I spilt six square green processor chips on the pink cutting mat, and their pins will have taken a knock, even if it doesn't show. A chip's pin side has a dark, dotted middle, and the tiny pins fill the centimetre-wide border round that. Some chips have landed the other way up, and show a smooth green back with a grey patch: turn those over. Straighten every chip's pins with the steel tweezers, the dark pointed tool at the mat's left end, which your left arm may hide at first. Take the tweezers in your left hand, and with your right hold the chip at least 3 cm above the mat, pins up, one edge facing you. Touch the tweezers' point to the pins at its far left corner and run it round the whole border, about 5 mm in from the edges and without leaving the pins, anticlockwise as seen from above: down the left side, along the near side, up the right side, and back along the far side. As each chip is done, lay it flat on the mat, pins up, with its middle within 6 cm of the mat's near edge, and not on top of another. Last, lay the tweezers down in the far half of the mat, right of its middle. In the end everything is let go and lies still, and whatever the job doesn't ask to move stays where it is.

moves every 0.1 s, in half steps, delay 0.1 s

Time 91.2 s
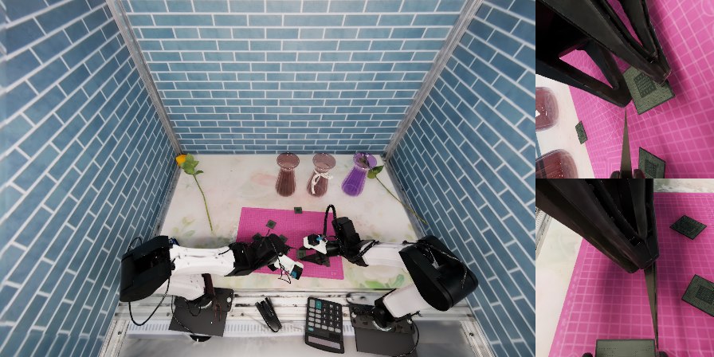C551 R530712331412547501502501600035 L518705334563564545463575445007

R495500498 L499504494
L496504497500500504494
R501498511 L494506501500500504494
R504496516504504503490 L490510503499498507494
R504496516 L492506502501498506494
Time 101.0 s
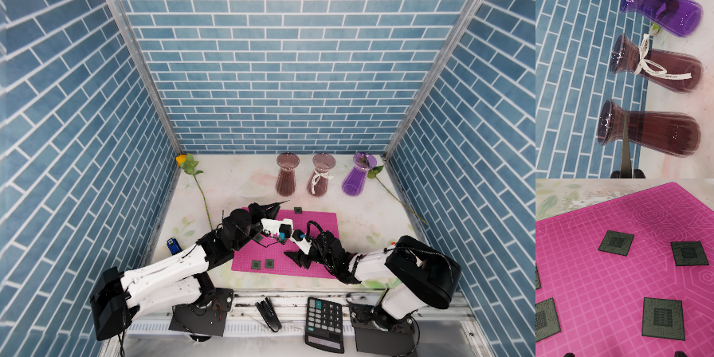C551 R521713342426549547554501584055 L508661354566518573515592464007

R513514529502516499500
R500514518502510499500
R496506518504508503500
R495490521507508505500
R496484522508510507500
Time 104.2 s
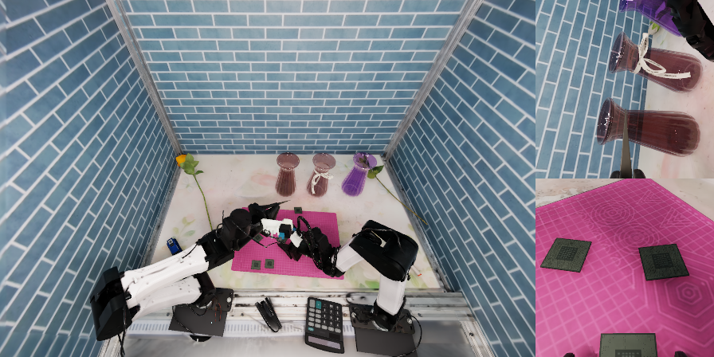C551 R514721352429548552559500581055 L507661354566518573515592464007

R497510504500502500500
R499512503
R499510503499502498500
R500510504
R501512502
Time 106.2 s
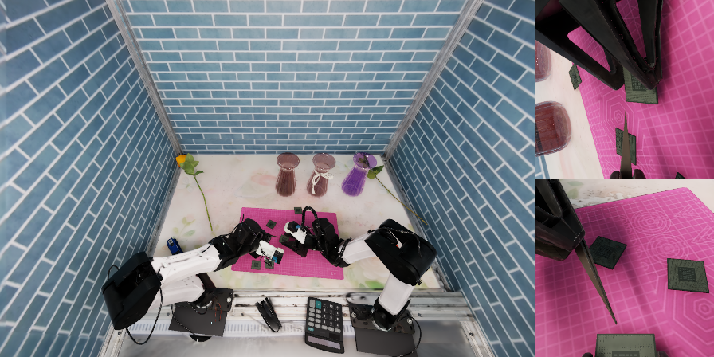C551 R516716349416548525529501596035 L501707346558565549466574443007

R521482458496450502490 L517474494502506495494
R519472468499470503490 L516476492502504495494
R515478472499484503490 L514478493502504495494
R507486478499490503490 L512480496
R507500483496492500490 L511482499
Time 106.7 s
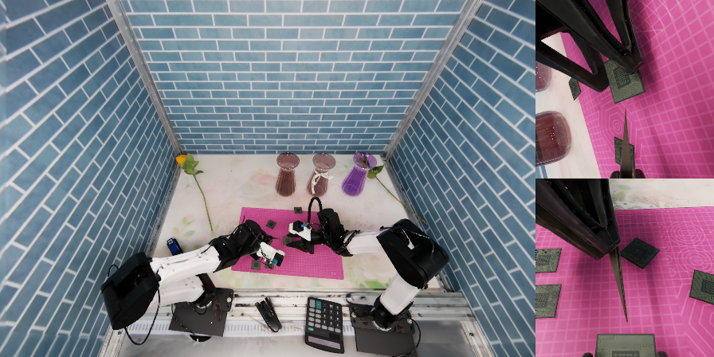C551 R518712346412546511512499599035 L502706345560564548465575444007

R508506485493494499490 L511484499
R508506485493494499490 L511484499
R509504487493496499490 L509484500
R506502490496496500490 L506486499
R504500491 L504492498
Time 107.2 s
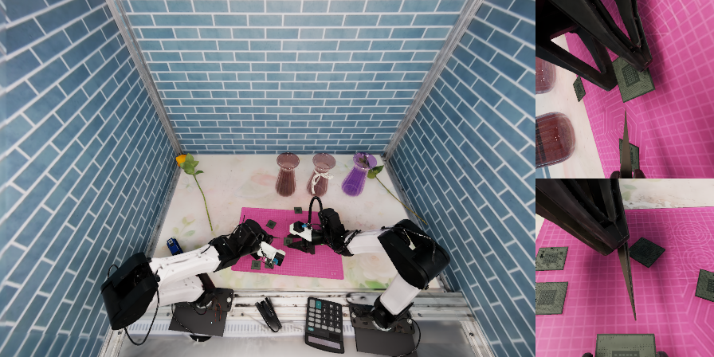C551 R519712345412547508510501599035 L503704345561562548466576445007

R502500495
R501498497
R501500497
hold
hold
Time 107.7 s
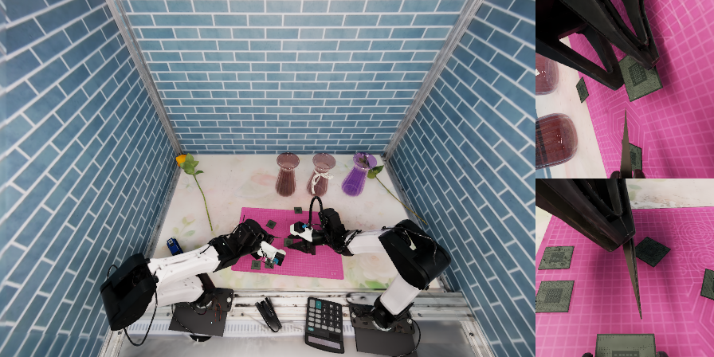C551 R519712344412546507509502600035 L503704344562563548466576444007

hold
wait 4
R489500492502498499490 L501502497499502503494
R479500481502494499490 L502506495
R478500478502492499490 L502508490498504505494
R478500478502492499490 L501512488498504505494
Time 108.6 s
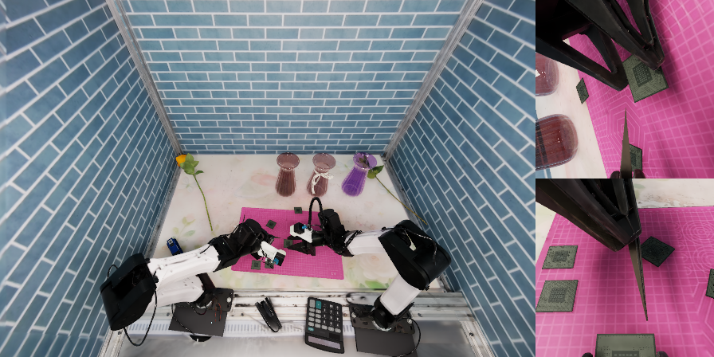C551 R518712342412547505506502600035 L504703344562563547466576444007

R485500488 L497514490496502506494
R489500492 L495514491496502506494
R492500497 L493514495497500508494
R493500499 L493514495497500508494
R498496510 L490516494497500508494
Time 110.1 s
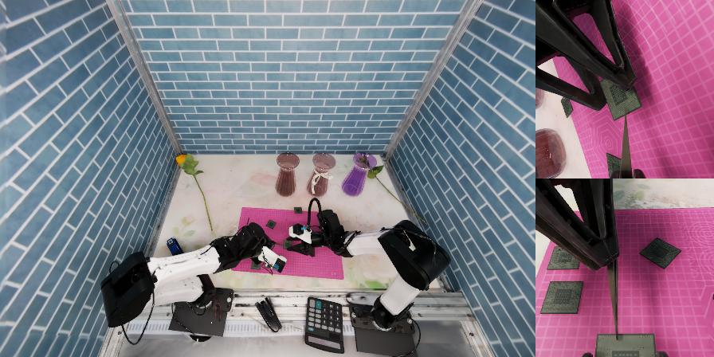C551 R518712342412547505507502600035 L505706339561567542459572444007

R489494501503498501490 L496508497
R483494493503496501490 L501508493499502503494
R481494489503494501490 L503508487499504503494
R479494486503494501490 L505508484499506503494
R478494484504494503490 L505508484500506504494
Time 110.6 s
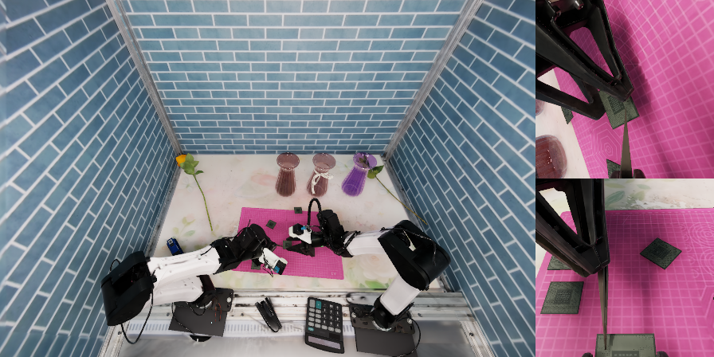C551 R518712341412547504506502600035 L506706337563567540458572445007

R478494484504494503490 L507508483499506503494
R478494484503494501490 L505508484499506503494
R484494490 L498508496499502503494
R487494497 L493508508501496502494
R490494498503498501490 L489508514501494502494
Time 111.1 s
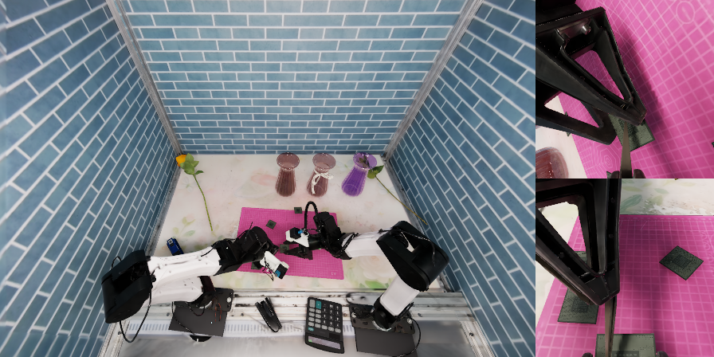C551 R515712338411546501502502600035 L508706335564567537456572447007

R487494496 L488508515501494502494
R485494492503496501490 L485508519499492503494
R484494490 L485508519500492504494
R485494492503496501490 L486508516500492504494
R485494492 L486508516499492503494
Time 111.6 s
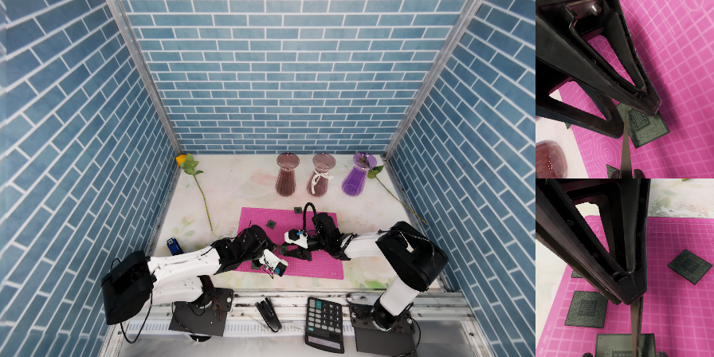C551 R514712336411546499499502600035 L506706337563567539457572446007

R492494502 L485508514500494504494
R500494513503504501490 L486510512500494504494
R506494521503506501490 L486508512500494504494
R507494523503508501490 L482510518500492504494
R509494527503508501490 L480508522500490504494
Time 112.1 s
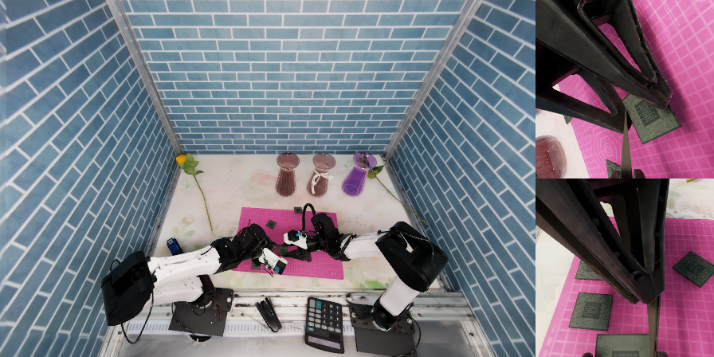C551 R514712336411546499500502600035 L505706338562567541459572444007

R509494527503508501490 L480510522500490504494
R509494527503508501490 L480510519500490504494
R511494526503508501490 L480508519500490504494
R506494521503506501490 L483508515500492504494
R505494518503506501490 L485506514501492502494
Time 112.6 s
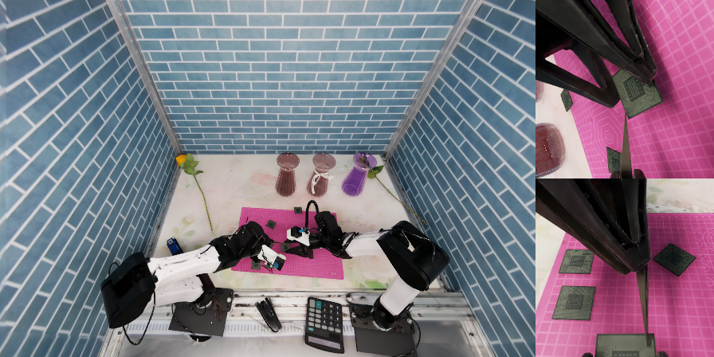C551 R517712340412546503504502600035 L503706341560567544461572442007

R514496527503510501490 L492490529506490495494
R524500539502514499490 L497472542513488487494
R521500532500512500490 L501478529511492490494
R511498517500506500490 L507488510506498495494
R500498504 L504498500
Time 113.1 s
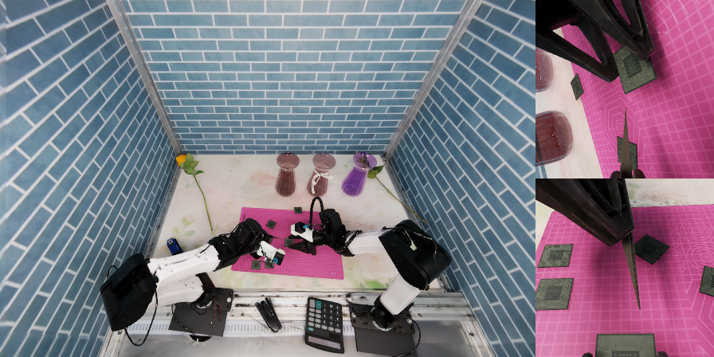C551 R520712344412546508510502599035 L503704345560564547466574443007

hold
L500498504
L500498504
L500498504
L500498504
L500498504
hold
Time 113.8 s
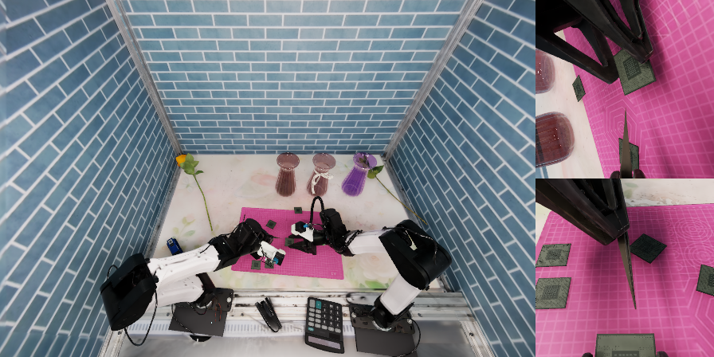C551 R520712345412546508510502599035 L503704345561564548466575443007

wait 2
L497504499
L497506499
R499498503 L497506499
R499498503 L498470519506496490494
L497436538517490480494
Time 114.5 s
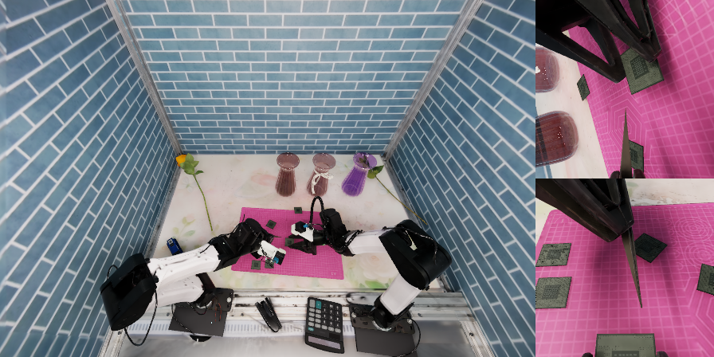C551 R520712345412547508510502599035 L503703345561563549467576444007

L492388547527488469494
L491350549536486460494
R486496489506506504490 L484328539541488457494
R475494477513510509490 L482320531543488456494
R469512448512510510490 L478354518535490467494
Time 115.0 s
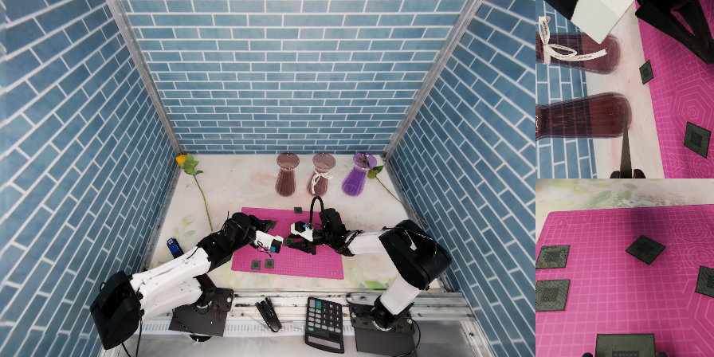C551 R518712343411545510511500599035 L500681353566537565490590458007

R471530430508508507490 L477388507526494476494
R476532436505506506490 L479418506519494484494
R482532446504506504490 L479430506517494485494
R491534464503506501490 L487448505512496489494
R498534474502506499490 L493460504510498493494
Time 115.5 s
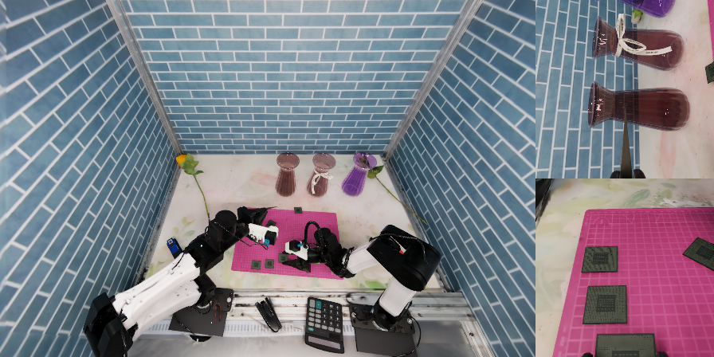C551 R513718328411544508509500600035 L496667354567522571502595469007

R504532487499504498490 L497468504506500495494
R511532490498504496490 L497468504506500495494
R512528492497504495490 L496468502506500495494
R512528492497504495490 L498468501506500495494
R512528489495502494490 L499474503505500497494
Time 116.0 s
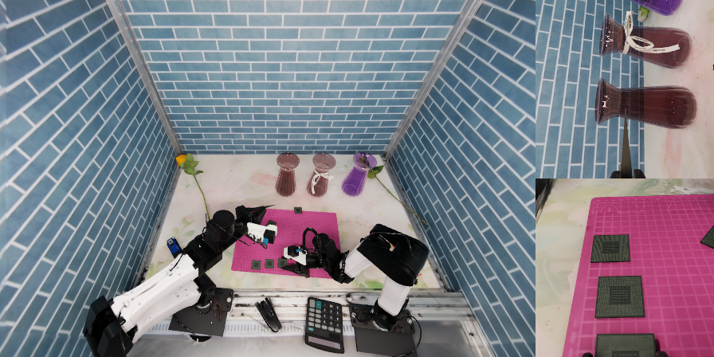C551 R513721327411545509510500599035 L496666354567520572504595470007

R512532489495502494490 L500484500
R512520492498500496517 L500494500
R509510495499498498517
R506506495500500500516
R504504491502500499500
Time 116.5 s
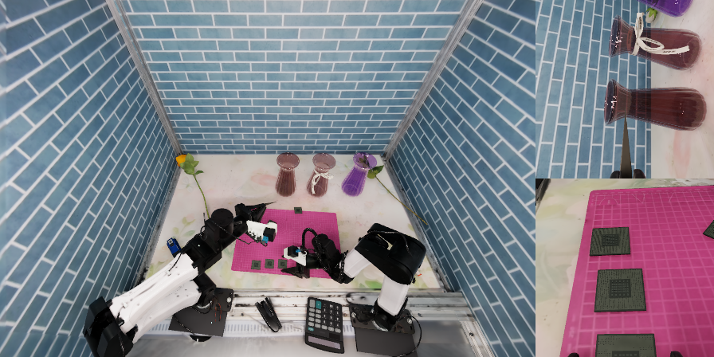C551 R513723327412546508510502599050 L496663355567518572505596471007

R504492498503504501500
R505480509505510502500
R489460537502530499500
R477452561497548495500
R469470572493568490500
R474492576492584488500
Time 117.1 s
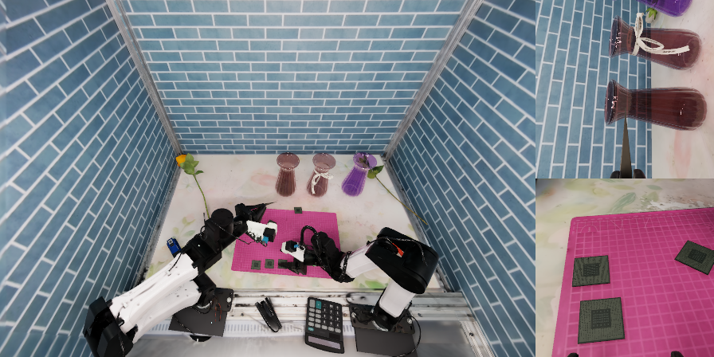C551 R509714332413544520522499598051 L496663355567518572505596472007

R482522565488590486505
R487530563490592485505
R480526566495580489500
R475518566498568492500
R482514556501546497500
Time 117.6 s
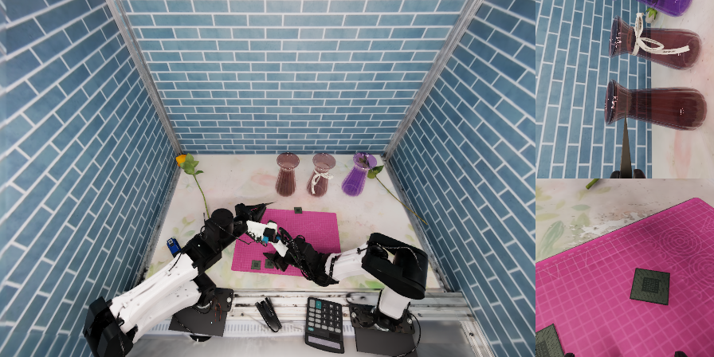C551 R498713341432550554562501578055 L496663355567518572505596472007

R485512541503526501500
R496518527503514501500
R499518521502510499500
R499510516503508501500
R498502514504506503500
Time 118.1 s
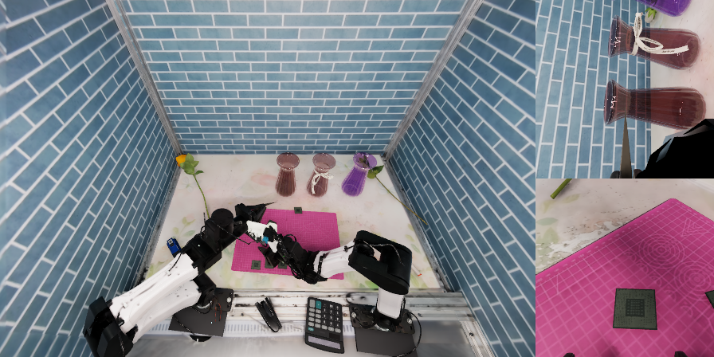C551 R495715345437550559569501573055 L496663355567518572504596472007

R502504513504506503500
R501504511503506501500
R501504511503506501500
R501504511503506501500
R502504508
R501500506
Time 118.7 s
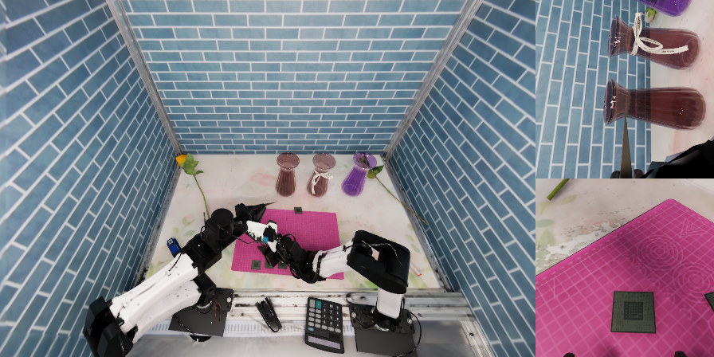C551 R495716346438551560570500572055 L496663355567518572504596472007

R500494504
R499494503
hold
hold
hold
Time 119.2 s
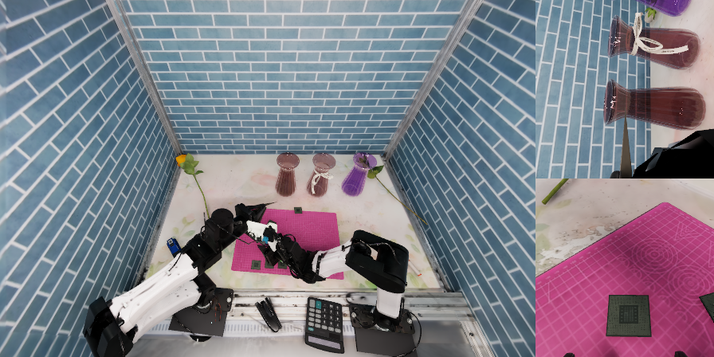C551 R495715347438549562571500571055 L496663355567518572504596472007

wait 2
R486506516501502502500
R472508532501504506500
R461512542502506508500
R461510547500506509500
R471512535501504506500
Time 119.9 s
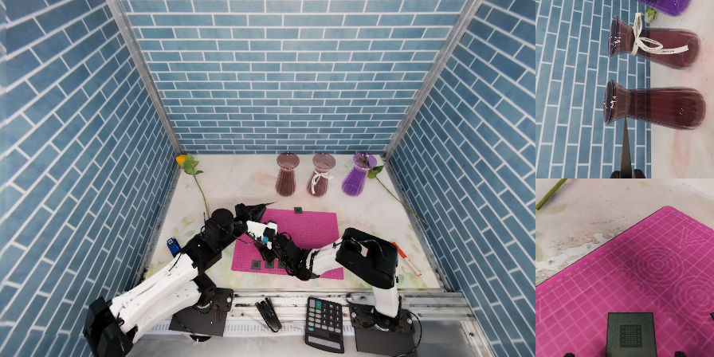C551 R490718352439548563572502569055 L496663355567518572504596472007

R479514524
R490514512
R498514505499498498500
R499508503
R499506503
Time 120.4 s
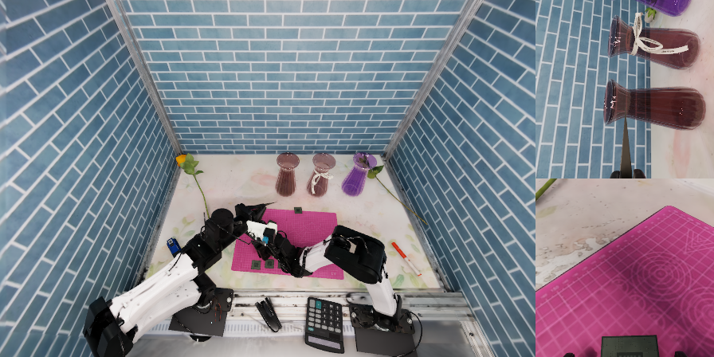C551 R488721354439548564573502568055 L496663355567518572504596472007

R498508501
R500512500499498498500
R500512500
R500512500498498496500
R500512500
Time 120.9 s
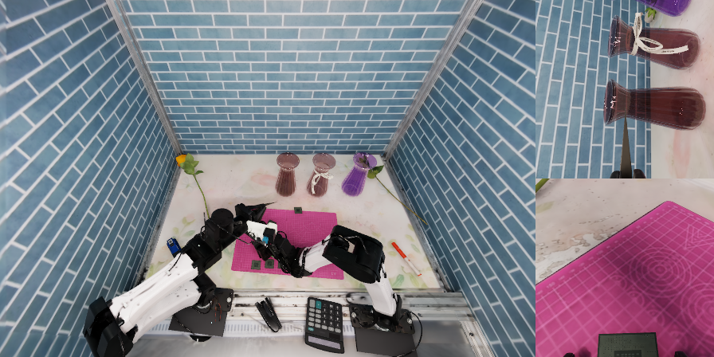C551 R488723354439548564573502568055 L496663355567518572504596472007

R502516499
R504518498497498495500
R504522498496498493500
R505526497496498493500
R507530496495498491500
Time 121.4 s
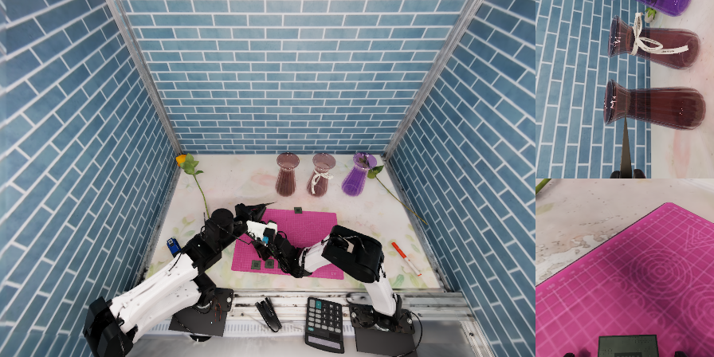C551 R487723355439547564573502568055 L496663355567518572504596472007

R508528494495498491485
R510528493496496488485
R508522494496496488485
R506520490495496491493
R495494491498492496462
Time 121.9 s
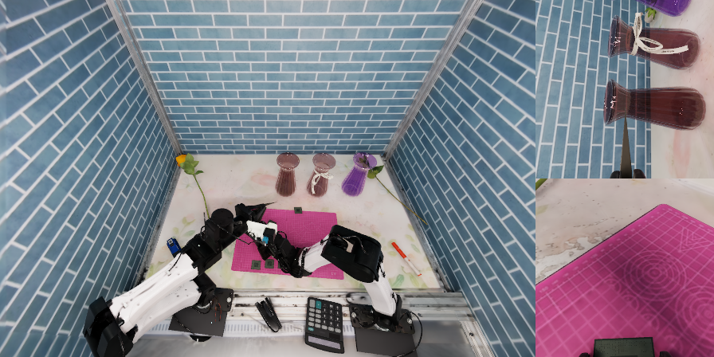C551 R488723356440547565574501567036 L496663355567518572504596472007

R487468491499490503464
R511462472500472500466
R536456452500454496466
R567456441503434496466
R578462438505420497490
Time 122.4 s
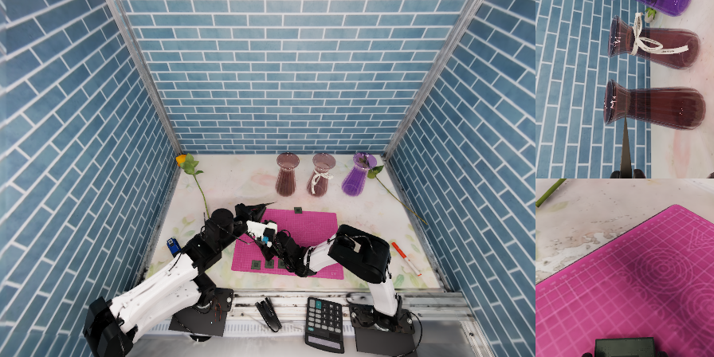C551 R493719352432548556564502577035 L496663355567518572504596472007

R580484432501410497490
R581498421496406496490
R581496416495408498490 L513544503490500507494
R586494414492410502490 L524588503479500515494
R580486432496430504490 L535634502469500527494
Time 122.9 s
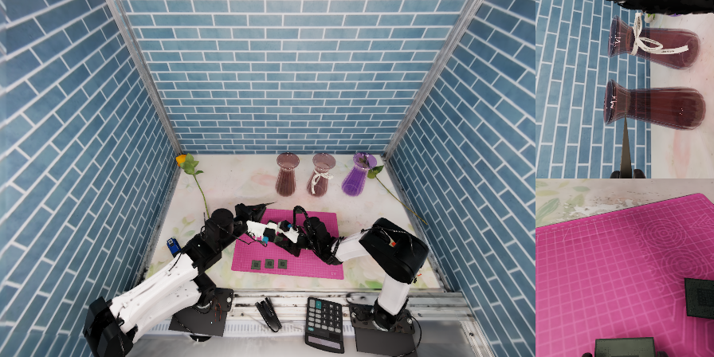C551 R512716349416549523528502596035 L497665355567521571503595470007

R572484448498448505490 L538674501460502536494
R556482456500468504490 L528676493462500540494
R547482460500480504490 L517660485467500537494
R528490459496486502490 L516620474478502527494
R517500458492486502490 L518590469483504520494
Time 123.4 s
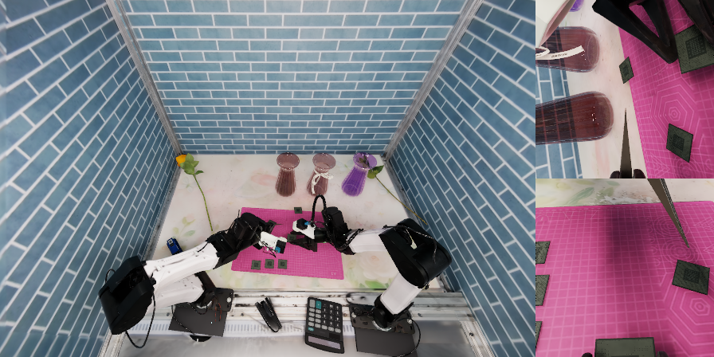C551 R523711348412546514514498599035 L504699351559557557475580446007

R510506461491488500490 L512568453483512515494
R508508462489490501490 L505560444479516515494
R509508464488490499490 L505524462488514506494
R507508465488492499490 L510500479496510500494
R506504472491492500490 L508494489
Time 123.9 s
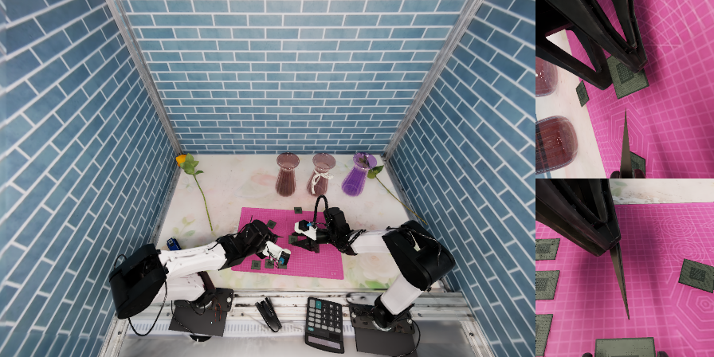C551 R524712346412547510512500599035 L507705345560564549466575443007

R504502482496494500490 L507492492
R502500490 L505494493
R502502495 L504496496
L503496496
L503498496
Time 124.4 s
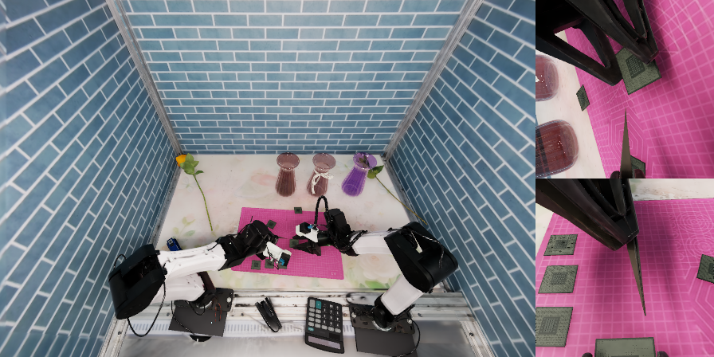C551 R524712343412547507509502600035 L508704344561563548466576444007

L501498497
hold
R488498495500498500490 L504498494
R478498484503494501490 L506502490500504500494
R474498480503492501490 L506504486499506503494
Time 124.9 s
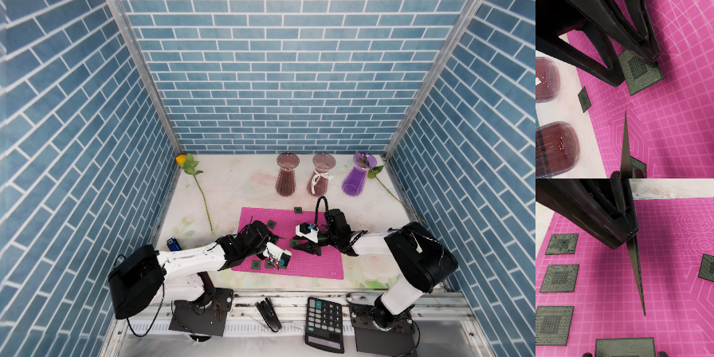C551 R524712343412547506508502600035 L508704344561563548466576445007

R476498479503492501490 L503508485497506504494
R483498488 L502510486497504504494
R487498496503498501490 L500510487497504504494
R490496498 L495510491496502506494
R492496502 L493512495496500506494
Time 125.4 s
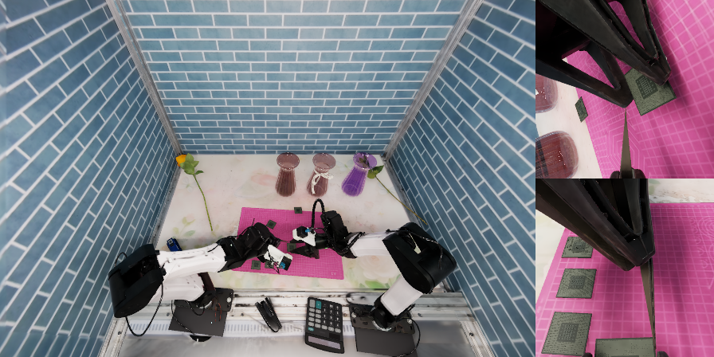C551 R521712339412547502503502600035 L509705341562564545463575445007

R496494511 L490514494495500507494
R499492516504504503490 L490516494495500507494
R500492518504504503490 L493514495496500506494
R498492514504504503490 L496510496
R499492516505504502490 L499506494
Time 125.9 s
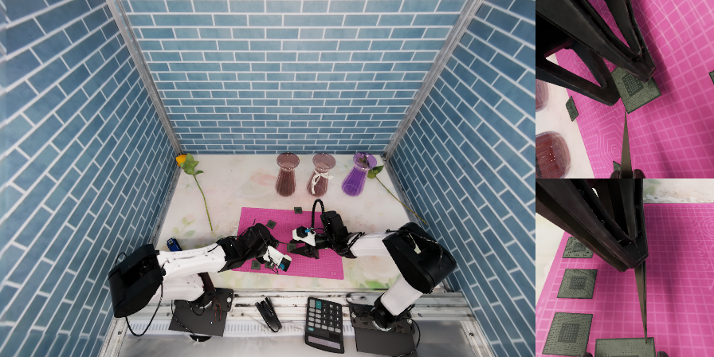C551 R522712339412547502504502600035 L508706340561566544461573444007

R501492520505506502490 L502506490499502503494
R505492522504506503490 L504506489499504503494
R506492524504508503490 L504506489
R506492524504508503490 L502504490499504503494
R505492522505506502490 L504504489
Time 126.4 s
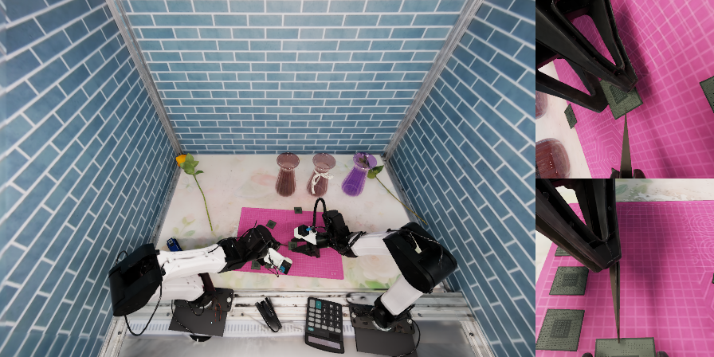C551 R523712341412547505506502600035 L510706338562567542459573445007

R496492511504502503490 L501504493
R487492502504498503490 L500504496
R481492494504496503490 L502504495499502503494
R479492490504494503490 L503504492498504501494
R476492488504494503490 L506504486500506500494
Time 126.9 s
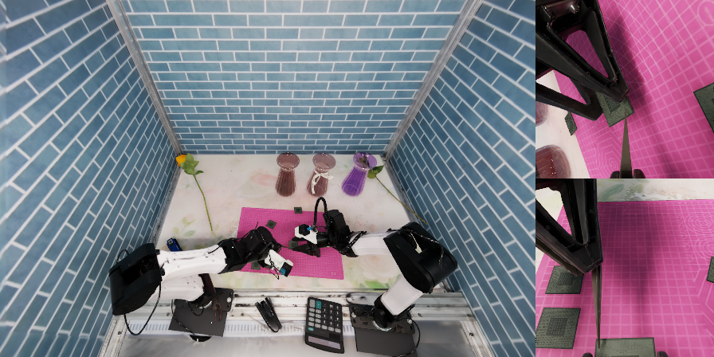C551 R523712341412547505506502600035 L511706336563567540457573446007

R475492486504492503490 L507504483501506502494
R478492487504494503490 L508504480501508502494
R478492487504494503490 L507504483501506502494
R482492491504496503490 L499504498501500502494
R486492498 L494504510500496500494
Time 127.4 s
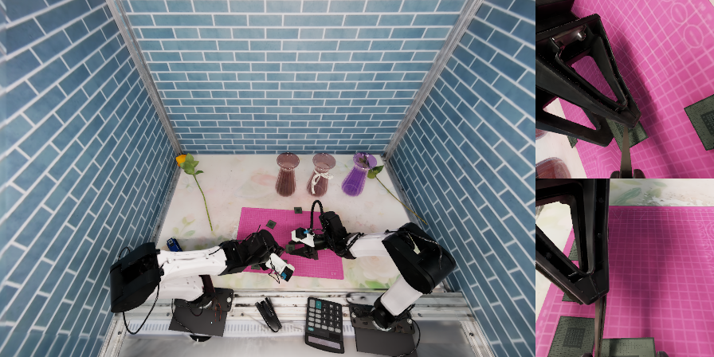C551 R520712337412547500501502600035 L513706333565567537455573448007

R488492499504498503490 L488504517500492500494
R485492497 L489504519501492502494
R483492493504496503490 L488504520501492502494
R483494493 L486504521501490502494
R484494495503496501490 L485504523501490502494
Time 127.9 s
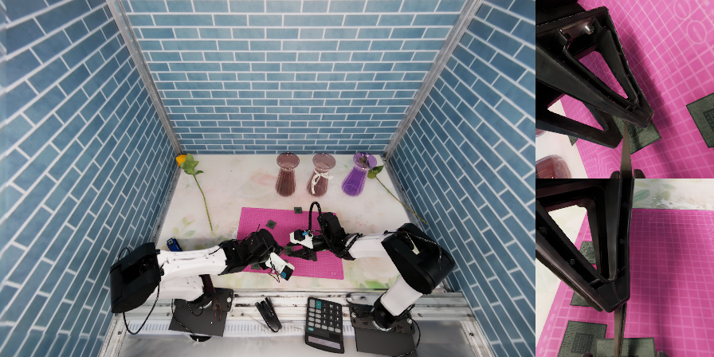C551 R518712336412547498499502600035 L512706334564567538456573447007

R486494494 L484504522501490502494
R492494502 L487506518499492503494
R498494514503504501490 L488506513499494503494
R505494522503506501490 L488506515499492503494
R508494525503508501490 L485506519499492503494
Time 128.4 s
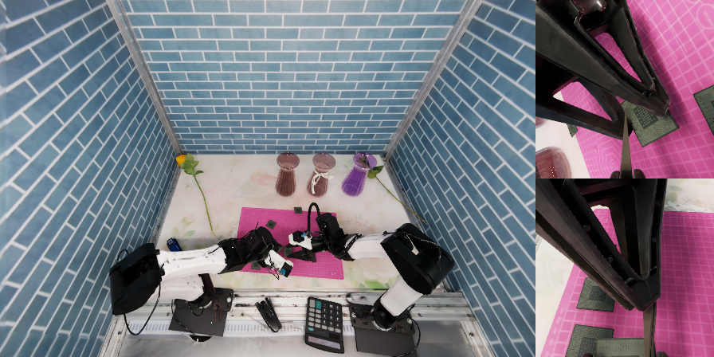C551 R518712335412547497497502600035 L511706336563567540458573446007

R510494529503510501490 L481508521499490503494
R510494529503510501490 L482506522499490503494
R509494527503510501490 L481508521499490503494
R510494529503510501490 L481508521499490503494
R507494523503508501490 L484506517499492503494
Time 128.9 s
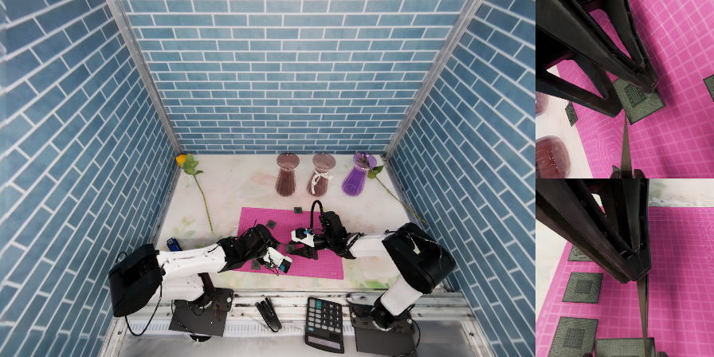C551 R520712338412547501502502600035 L509706339561567543460573444007

R505494520503506501490 L488504513501494502494
R514496529503510501490 L497488524505492493494
R527498540502516499490 L502472539511488486494
R523500533500514500490 L504478529508492489494
R511498517500506500490 L507488510504498494494
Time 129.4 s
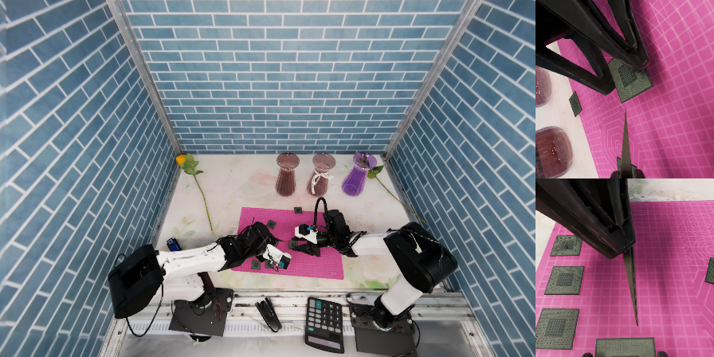C551 R524712343412547507508502600035 L508705343561565546464574444007

R500498504 L504496500
hold
L502498504
R496498502 L502498504
R496498502 L502498504
L502498504
R497498504 L502498504
R499498503 L502498504
R499498503
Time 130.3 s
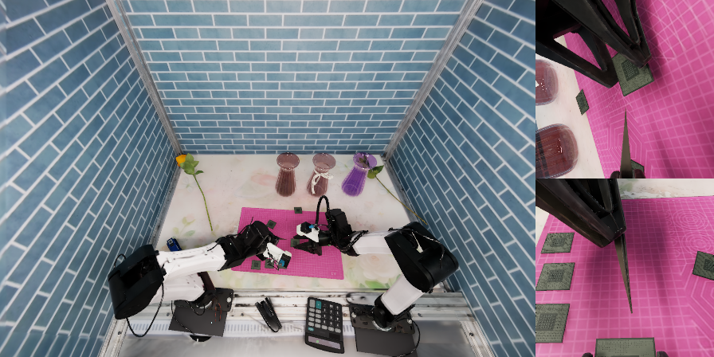C551 R525712344412547508510502599035 L508704343561563547465575444007

R499498503
R499498503
R499498503
R499498503
L487482531505490493494
L475460562511478486494
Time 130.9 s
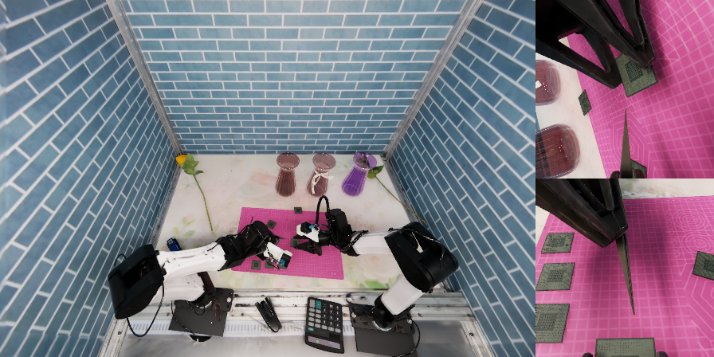C551 R525712344412547508510502599035 L509703344562562548466576444007

R495496491507504505490 L449430593519464479494
R493492477516506510490 L431404607523456475494
R499502449517506512490 L418384604528454472494
R503510431517506512490 L411376599532454470494
R508522436511506508490 L417408571524464481494
